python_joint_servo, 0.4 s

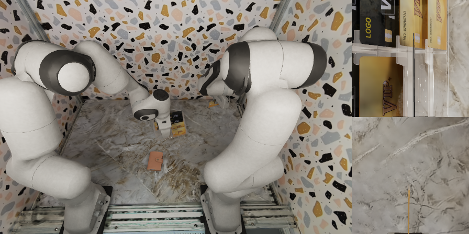R joints 11 8 -15 -139 0 151 -67, 504 -342 175, 6 -4 -100, 94 32 5, 1. L joints -18 20 -20 -139 39 158 46, 374 -17 100, 14 4 -99, -95 -28 -15, 1. Camera -208 -72 868, 65 -3 -76, -2 -100 2
right.servo_j([0.191, 0.147, -0.254, -2.427, -0.008, 2.637, -1.169])
right.gripper.move(0.001)
left.servo_j([-0.310, 0.344, -0.350, -2.427, 0.682, 2.764, 0.802])
left.gripper.move(0.001)

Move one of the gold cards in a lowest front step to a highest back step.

right.servo_j([0.172, 0.150, -0.243, -2.422, 0.053, 2.628, -1.238])
right.gripper.move(0.000)
left.servo_j([-0.309, 0.330, -0.352, -2.435, 0.681, 2.763, 0.804])
left.gripper.move(0.000)
